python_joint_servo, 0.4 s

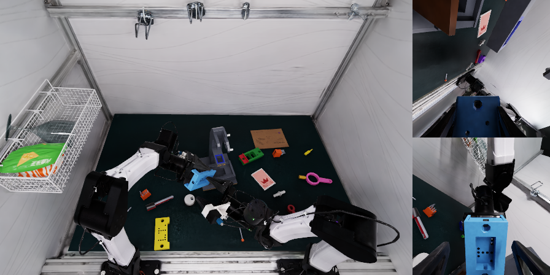R joints 62 92 23 75 5 -53, 209 52 206, 55 83 11, 46 -41 79, 80. L joints -18 98 68 -40 63 -51, 288 54 170, -14 -90 -42, 43 -44 79, 53. Camera -121 56 877, 64 -1 -77, -1 -100 1
right.servo_j([1.074, 1.605, 0.404, 1.313, 0.086, -0.926])
right.gripper.move(0.080)
left.servo_j([-0.320, 1.708, 1.192, -0.701, 1.107, -0.891])
left.gripper.move(0.053)

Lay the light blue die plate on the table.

right.servo_j([1.081, 1.595, 0.401, 1.324, 0.107, -0.927])
left.servo_j([-0.320, 1.708, 1.192, -0.701, 1.108, -0.891])
left.gripper.move(0.040)
